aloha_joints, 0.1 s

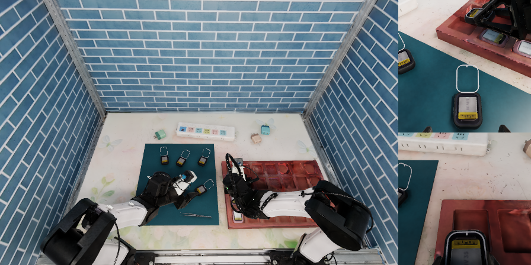R joints 50 92 34 18 39 29, 317 -100 68, 86 3 -52, 4 -100 0, 36. L joints -31 79 18 29 22 14, 253 77 72, 46 -73 -50, -85 -53 0, 55. Camera -121 65 881, 64 -2 -77, -1 -100 2
[-0.543, 1.380, 0.315, 0.506, 0.391, 0.238, 0.59, 0.867, 1.612, 0.586, 0.308, 0.683, 0.510, 0.38]

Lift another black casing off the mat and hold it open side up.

[-0.543, 1.380, 0.315, 0.506, 0.391, 0.238, 0.60, 0.865, 1.608, 0.583, 0.315, 0.712, 0.513, 0.31]
